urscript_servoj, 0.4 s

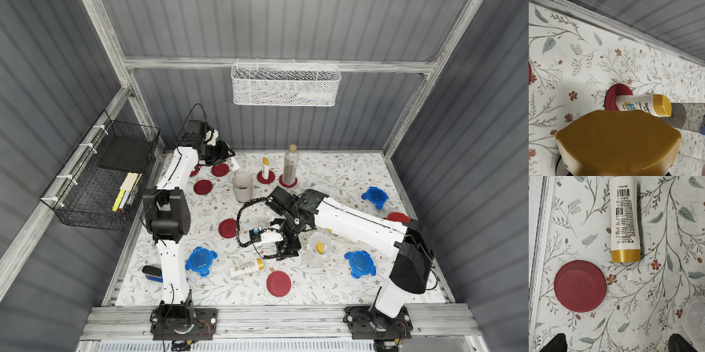R joints 53 100 86 -64 -16 -45, 181 14 149, -11 32 -94, 98 18 -6, 67. L joints -2 126 117 -44 32 -25, 553 195 185, 49 -55 -67, 1 -77 64, 41. Camera -125 66 893, 63 -2 -78, -1 -100 1
servoj([0.9282, 1.7479, 1.4969, -1.1184, -0.2706, -0.7901]) # right
rq_move(76) # right
servoj([-0.0317, 2.1926, 2.0343, -0.7604, 0.5515, -0.4335]) # left
rq_move(146) # left

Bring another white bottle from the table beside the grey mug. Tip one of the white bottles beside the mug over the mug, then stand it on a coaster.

servoj([0.5525, 1.5160, 1.4676, -1.4066, -0.2431, -0.9332]) # right
rq_move(74) # right
servoj([0.0279, 2.1732, 1.6563, 0.1459, 0.3457, 0.0081]) # left
rq_move(178) # left
